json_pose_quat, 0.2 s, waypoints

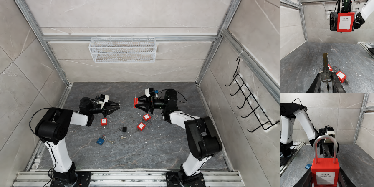R 334 -49 267, 2 100 2, 100 -2 0, 38. L 366 76 185, 14 -99 1, -99 -14 0, 21. Camera -120 -65 880, 65 0 -76, 0 -100 0
{"right": {"position": [0.334, -0.049, 0.267], "rotation": [0.499, -0.500, -0.488, -0.512], "gripper": 0.038}, "left": {"position": [0.366, 0.076, 0.185], "rotation": [0.465, 0.530, -0.463, 0.537], "gripper": 0.021}}

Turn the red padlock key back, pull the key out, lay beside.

{"right": {"position": [0.313, -0.053, 0.237], "rotation": [0.447, -0.549, -0.554, -0.438], "gripper": 0.000}, "left": {"position": [0.367, 0.082, 0.168], "rotation": [0.416, 0.612, -0.474, 0.476], "gripper": 0.016}}
